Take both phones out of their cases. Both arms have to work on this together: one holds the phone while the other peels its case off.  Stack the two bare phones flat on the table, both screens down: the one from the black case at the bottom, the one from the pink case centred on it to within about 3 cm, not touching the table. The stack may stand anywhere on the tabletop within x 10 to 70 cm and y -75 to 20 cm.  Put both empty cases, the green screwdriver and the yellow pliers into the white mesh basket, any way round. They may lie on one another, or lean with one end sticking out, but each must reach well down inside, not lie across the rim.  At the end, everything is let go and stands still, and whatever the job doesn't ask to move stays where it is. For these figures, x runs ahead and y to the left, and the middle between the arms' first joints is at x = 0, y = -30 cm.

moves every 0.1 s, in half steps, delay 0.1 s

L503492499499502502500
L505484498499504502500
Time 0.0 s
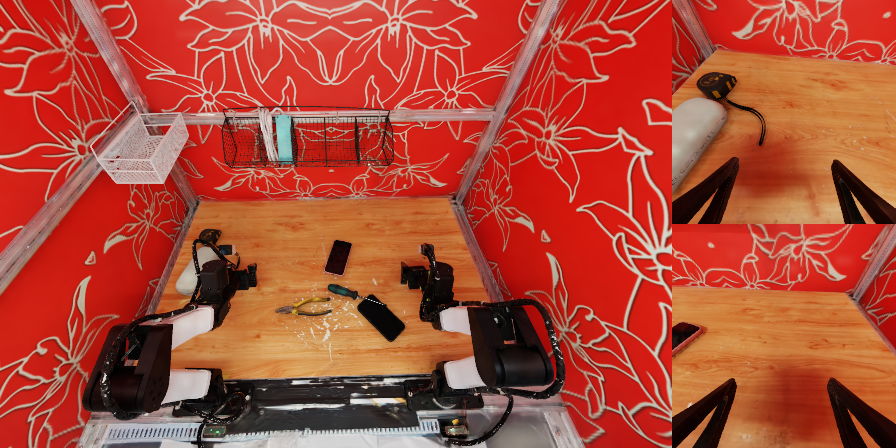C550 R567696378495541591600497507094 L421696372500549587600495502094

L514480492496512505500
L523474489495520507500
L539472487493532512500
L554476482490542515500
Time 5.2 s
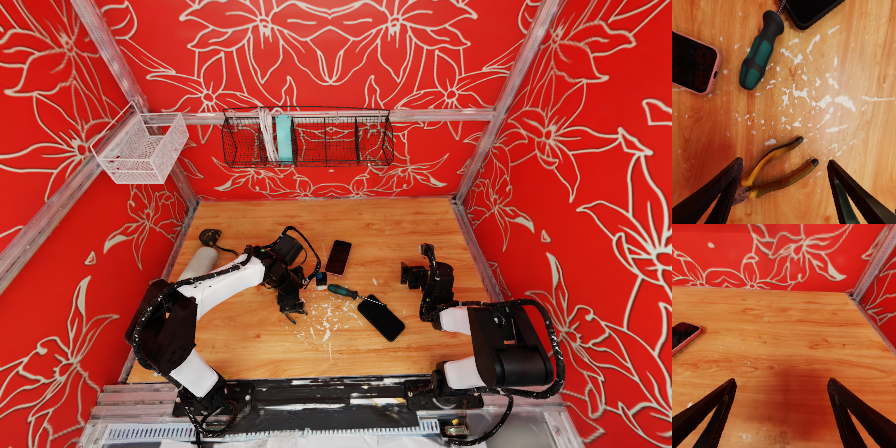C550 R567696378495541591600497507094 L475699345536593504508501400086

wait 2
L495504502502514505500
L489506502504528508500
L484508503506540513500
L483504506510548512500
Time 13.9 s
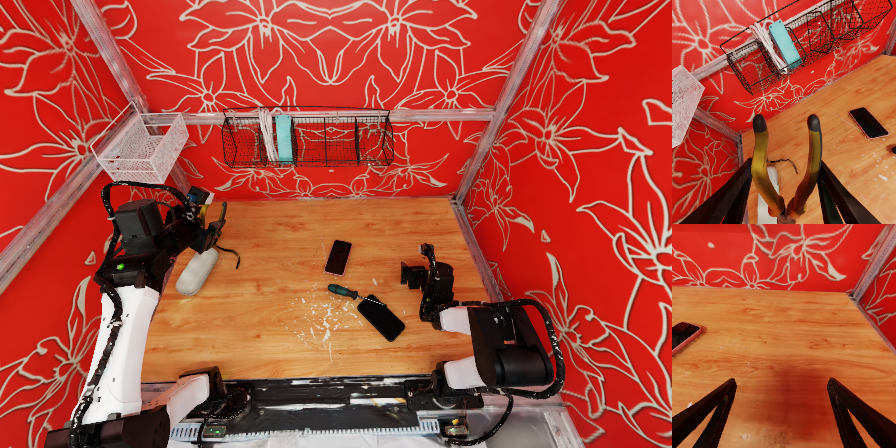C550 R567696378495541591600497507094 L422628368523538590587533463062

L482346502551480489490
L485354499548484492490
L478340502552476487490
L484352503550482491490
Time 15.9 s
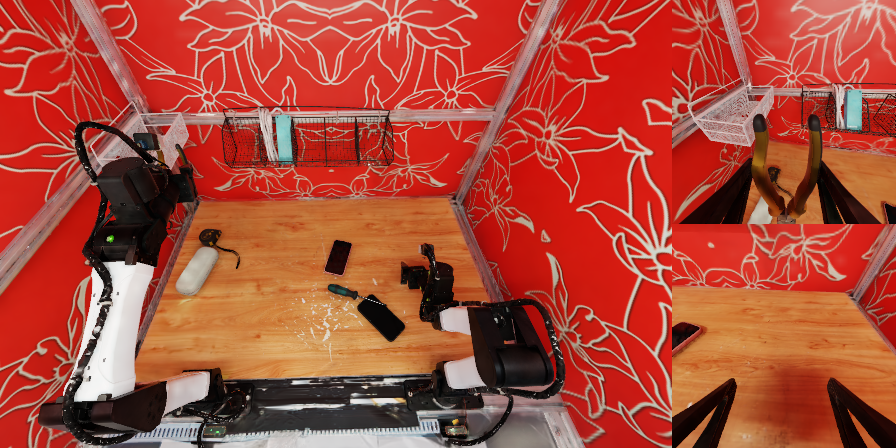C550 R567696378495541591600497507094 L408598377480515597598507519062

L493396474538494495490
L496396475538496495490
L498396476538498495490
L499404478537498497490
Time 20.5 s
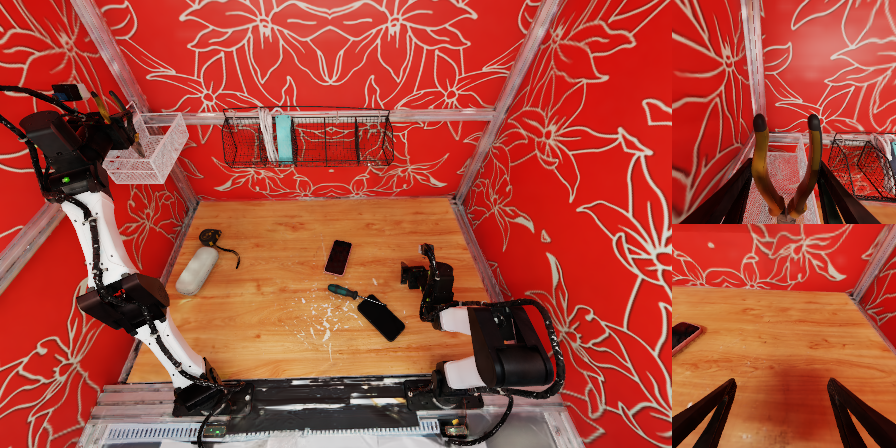C550 R567696378495541591600497507094 L366585410495493600600501505062

L496548516484500498490
L496544516484500496490
L494544515484500496490
L494542515486500497490
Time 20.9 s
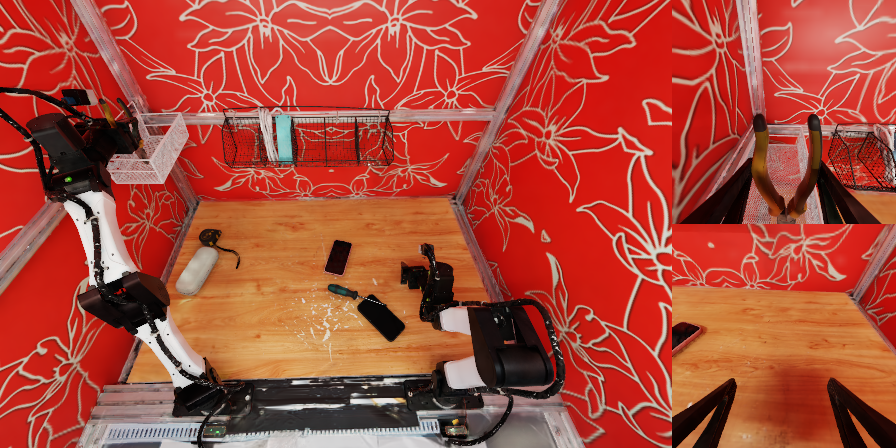C550 R567696378495541591600497507094 L366589412496499600600501504062

L494538511486500497490
L497530509490500498490
L497524509492500499490
L497520508494500498490
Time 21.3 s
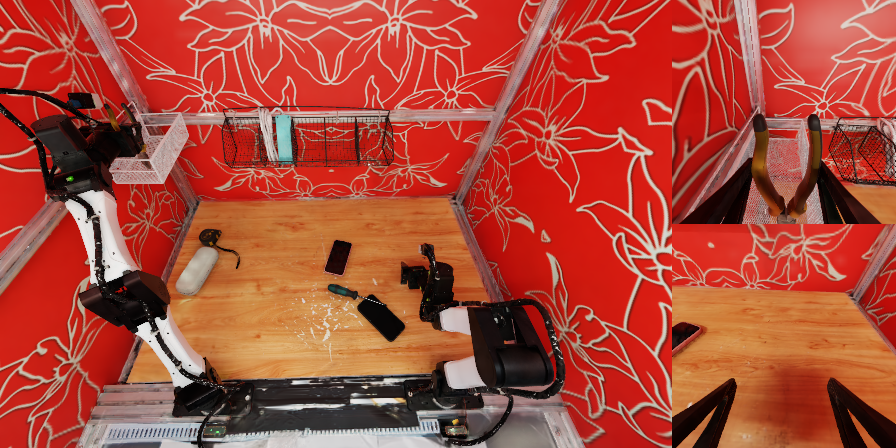C550 R567696378495541591600497507094 L366593413495504600600501505062

L495518507
L495516507
L495516507496500499523
L495516507496500499523
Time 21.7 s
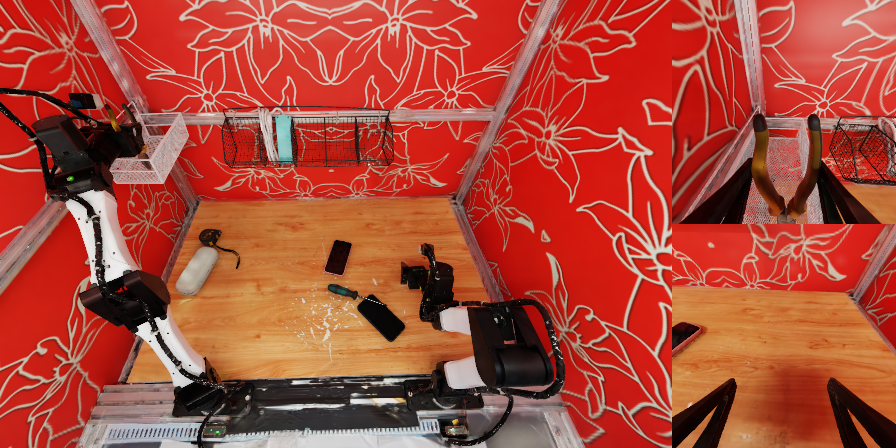C550 R567696378495541591600497507094 L366593413495504600600501505063

L495516507496500499521
L495522507492500497500
L495522507493500495500
L495524507493500495500
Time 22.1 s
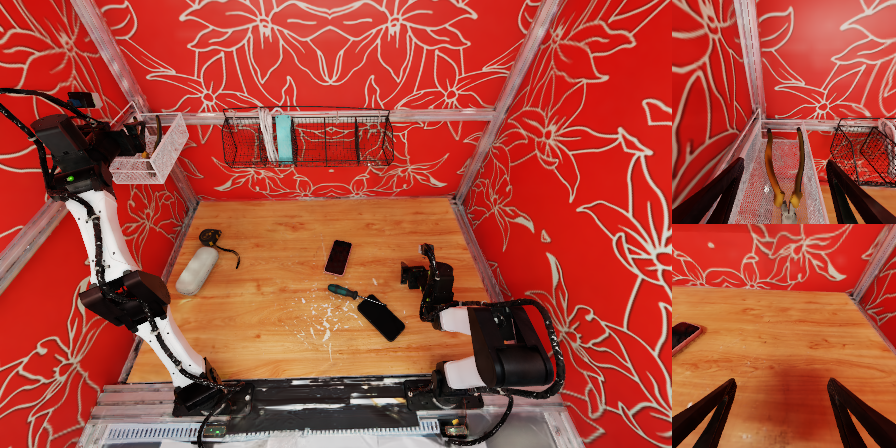C550 R567696378495541591600497507094 L366592413495502600600502505084

L496526505491500495500
L496526505491500495500
L496524505493500495500
L497514503
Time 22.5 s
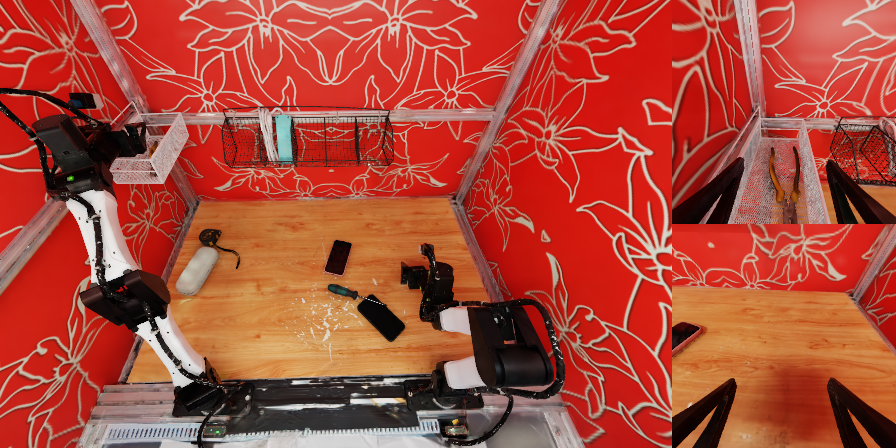C550 R567696378495541591600497507094 L366594413495505600600501505084

L500504500
hold
hold
hold
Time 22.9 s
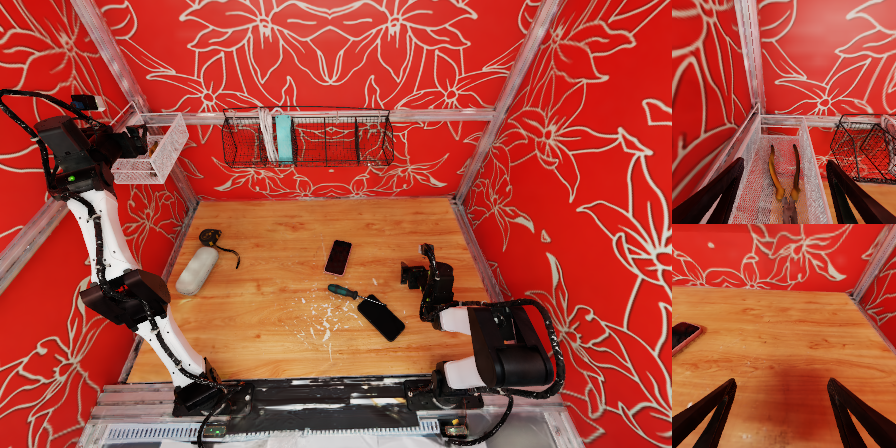C550 R567696378495541591600497507094 L365595414495506600600501505084

hold
L501496498
L501494498
L501494498
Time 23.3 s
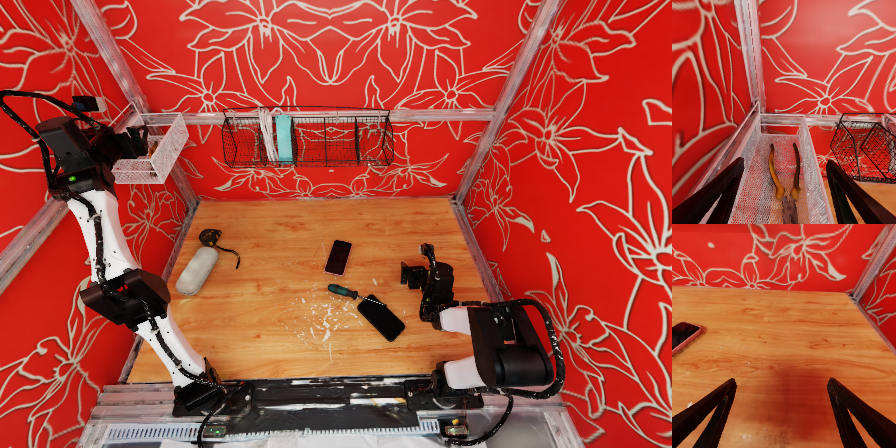C550 R567696378495541591600497507094 L365596414495507600600500505084

L501492496
L501492496
L518466468
L536436439
L554432418499498502500
L568424402
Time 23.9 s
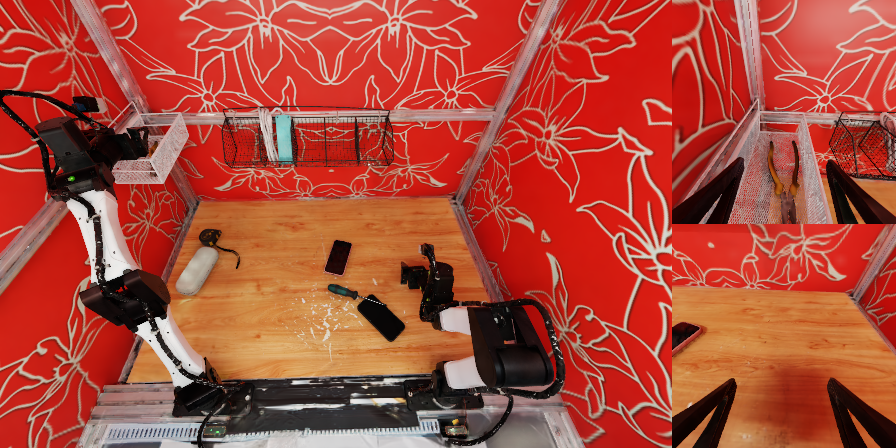C550 R567696378495541591600497507094 L366596412495509600600499505084

L569432406501498503500
L569464417497498501500
L564500432489494500500
L561530439484492498500
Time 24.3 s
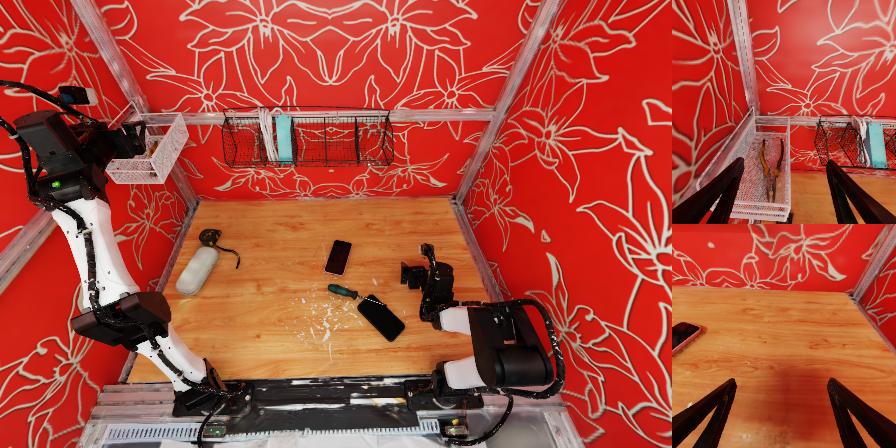C550 R567696378495541591600497507094 L378585398495507600600501505084

L542520456487494500500
L541514451490494503500
L546512445492494504500
L556518442490496505500
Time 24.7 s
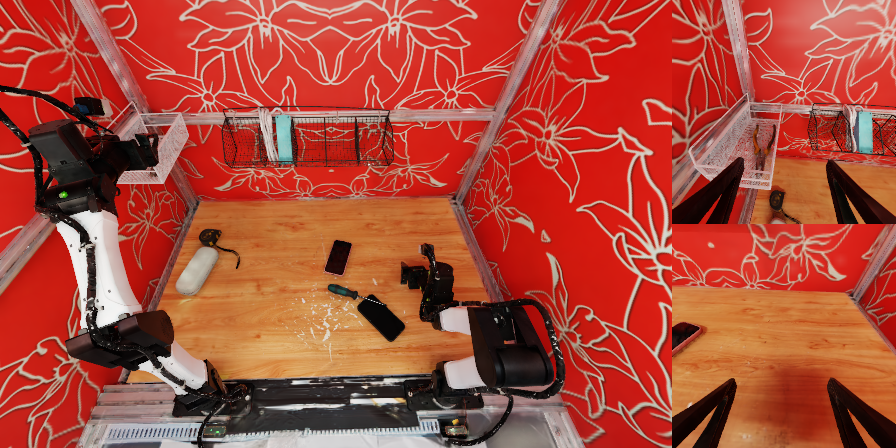C550 R567696378495541591600497507094 L385590391493514599600499507084

L565518441488502508500
L563520444490504511500
L555530454488506510500
L556544463484512513500
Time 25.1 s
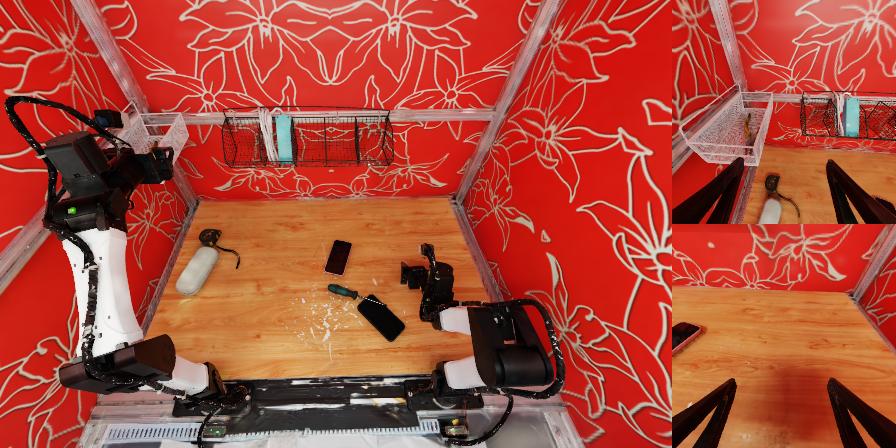C550 R567696378495541591600497507094 L396593383495519598600502505084

L559550468483516517500
L557550472484518520500
L563550474483524522496
L563550474485526524500
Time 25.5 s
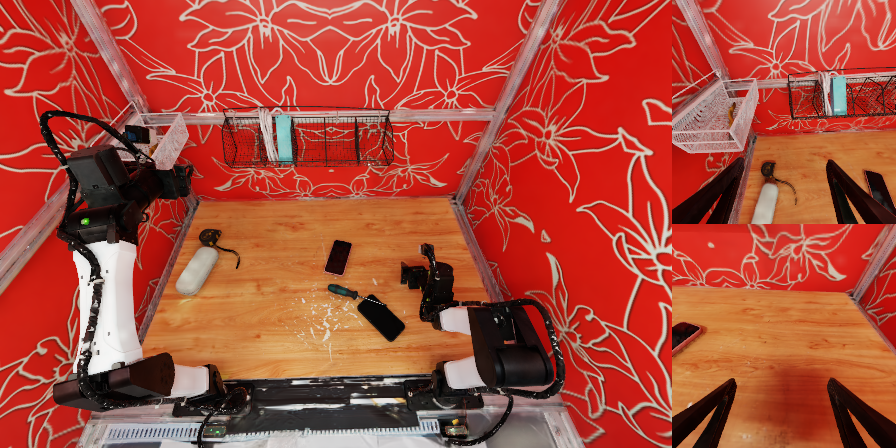C550 R567696378495541591600497507094 L406601380502527596600508496083

L556544476488524521500
L560550475485528522500
L562550476485530522500
L560544477488528521500
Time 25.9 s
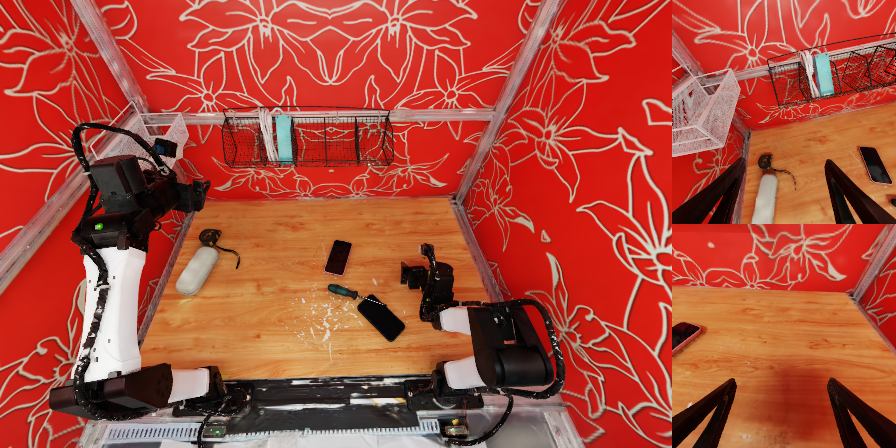C550 R567696378495541591600497507094 L414609378511535593597517482081

L564550477486530520495
L565552475486532520495
L558544475487528519500
L561548474486530520500
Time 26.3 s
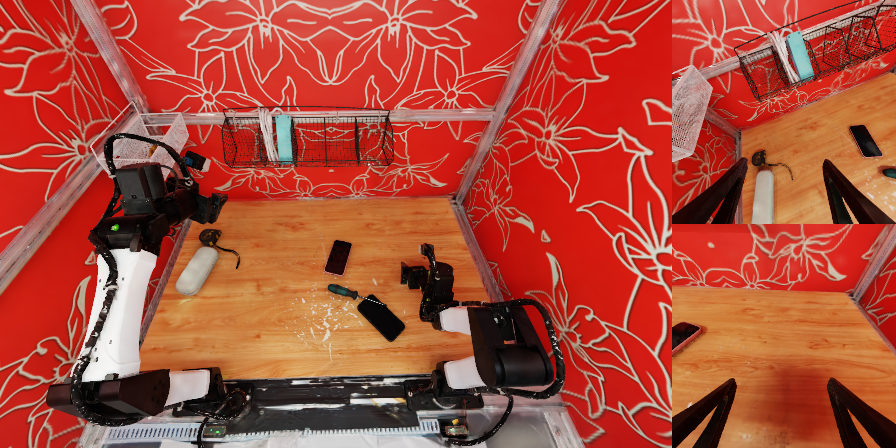C550 R567696378495541591600497507094 L424618377520544587591524467077

L563550474486532520500
L556548476487528519500
L556554476486528520500
L558558477483530522500
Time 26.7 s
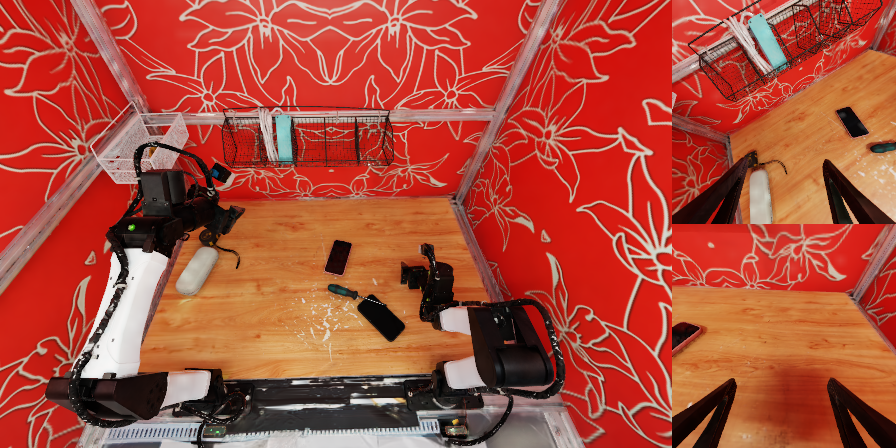C550 R567696378495541591600497507094 L434625374529552581583529452076

L553554479484526520500
L552560481483526522494
L555570484481528523494
L550568486482526521500
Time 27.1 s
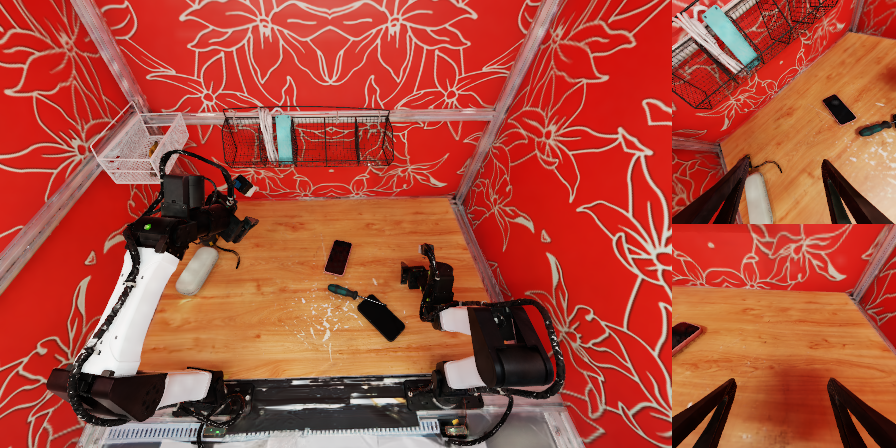C550 R567696378495541591600497507094 L443632371535559573572533439073

L552570485479526522500
L553570483481526523500
L549562484482526521500
L549564482482526521495
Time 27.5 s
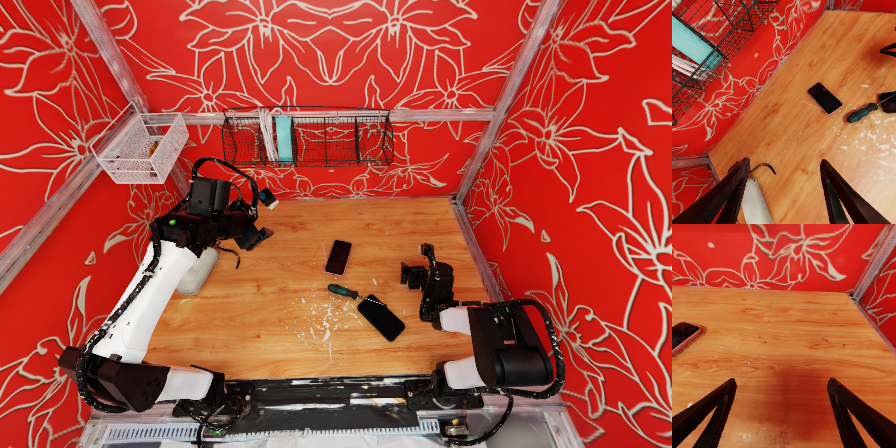C550 R567696378495541591600497507094 L453641370539568562559534427071

L551568483481528523495
L547560481482526521500
L550562480482528521500
L552560481483528523500
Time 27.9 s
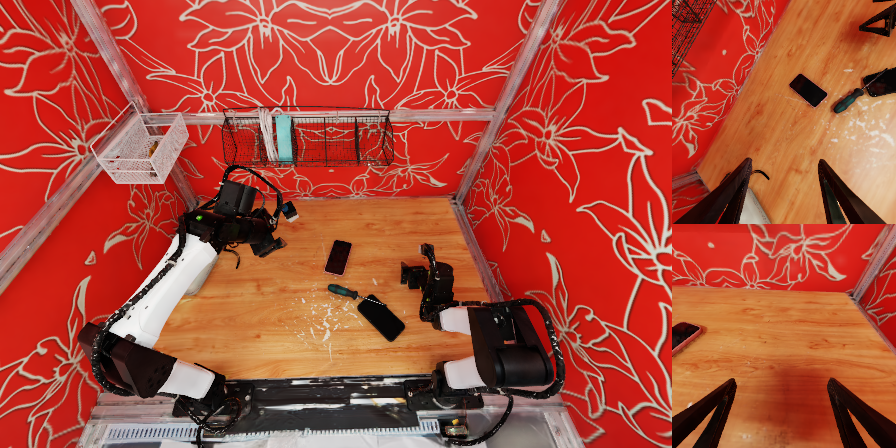C550 R567696378495541591600497507094 L462650368540577551545532417067

L547548481486526520500
L551548483484526520500
L550546485484528520500
L546540485487526519500
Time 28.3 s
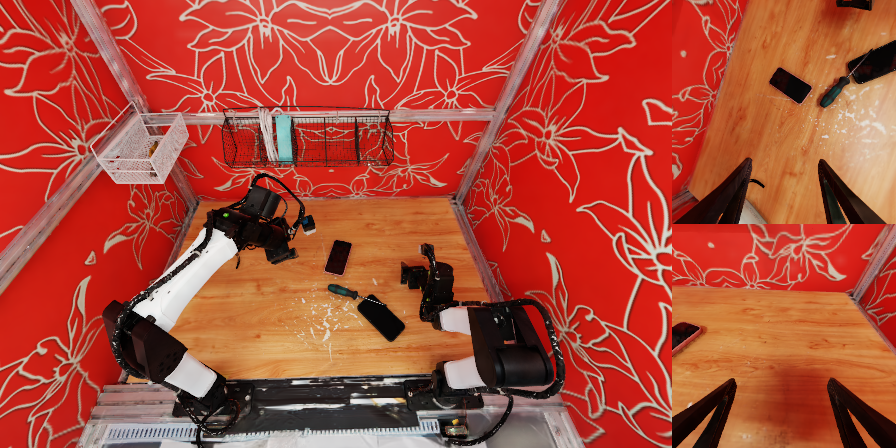C550 R567696378495541591600497507094 L470659366538584539530528409067

L549548482484528520494
L551552478483528522494
L547546481484526520500
L550550480483528522500
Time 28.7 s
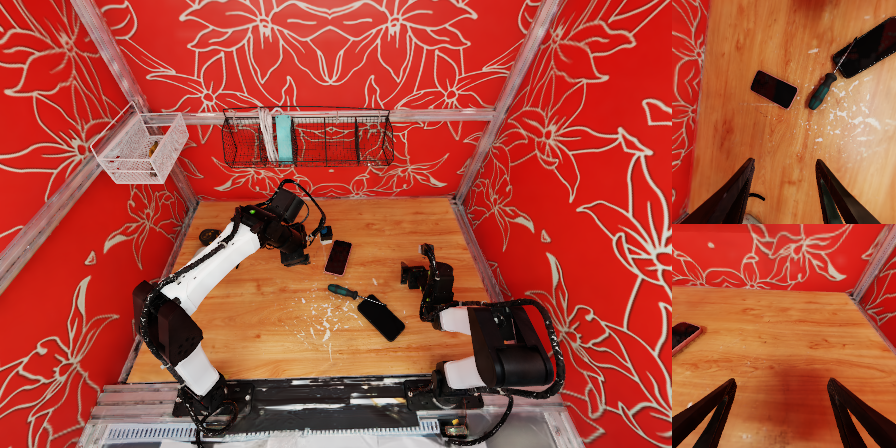C550 R567696378495541591600497507094 L480667365535589528515524404062

L549552478481530523500
L542546479483526522500
L544552474481528523495
L545556472478530524495
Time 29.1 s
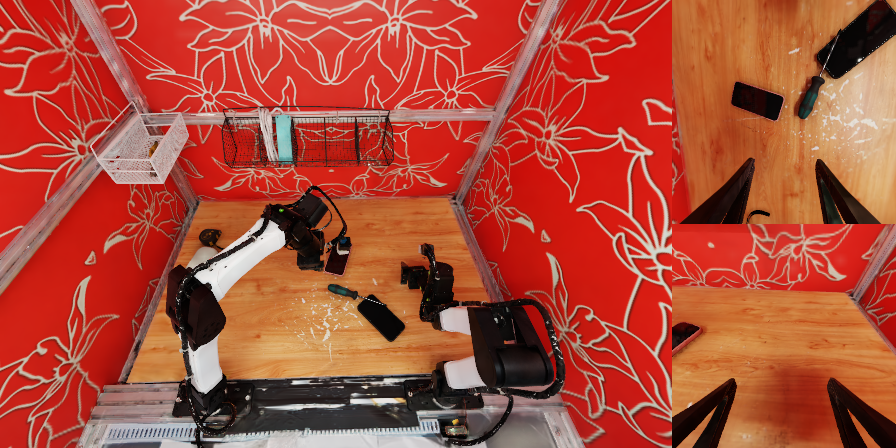C550 R567696378495541591600497507094 L490675364530594517499518402061

L541550477482528521500
L540558472481528523500
L535558468479526522500
L536554471482524521500
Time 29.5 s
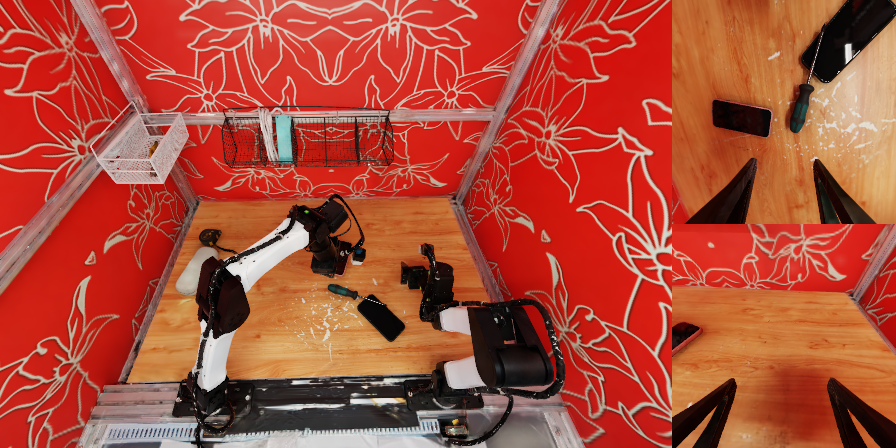C550 R567696378495541591600497507094 L499683362524597507485511402058

L525546473482520519500
L512542473486514516500
L505538476489508513500
L502534477490506511500
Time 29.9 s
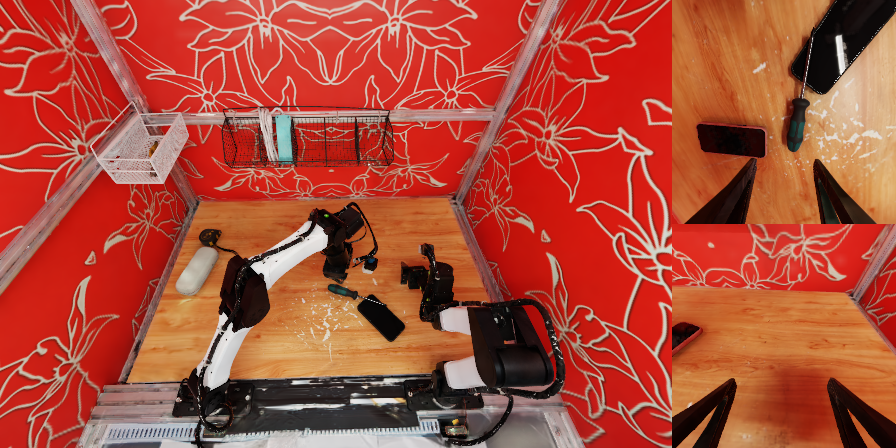C550 R567696378495541591600497507094 L505690361519598502475506403058

L501536479490504509500
L501538481490504509500
L500536483490504509500
L500536483490504509500
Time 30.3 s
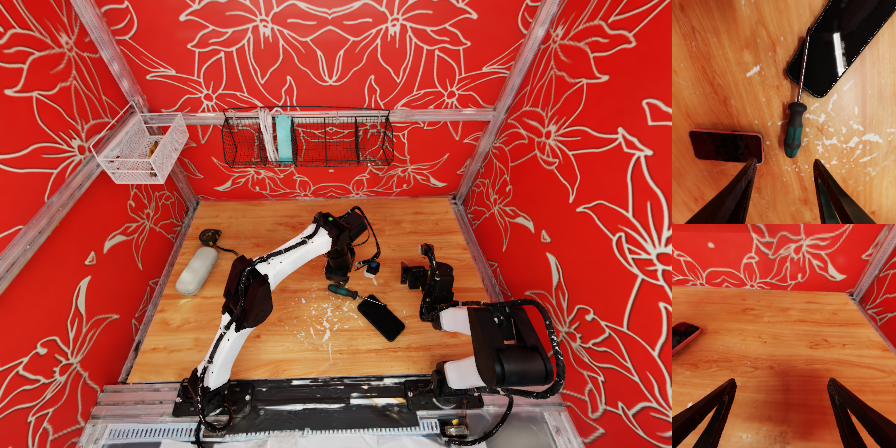C550 R567696378495541591600497507094 L507693360518598500474505404058

L500538483490502509500
L502536484491502507500
L497530484493502508500
L494526483491502507500
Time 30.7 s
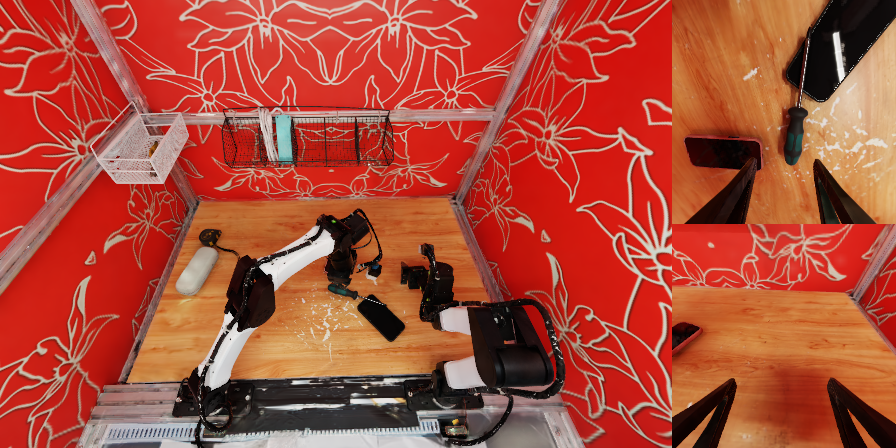C550 R567696378495541591600497507094 L508695360518598500473505404058

L491524484490502509500
L491522484490502509500
L491520484490502509500
L491518484491502507500
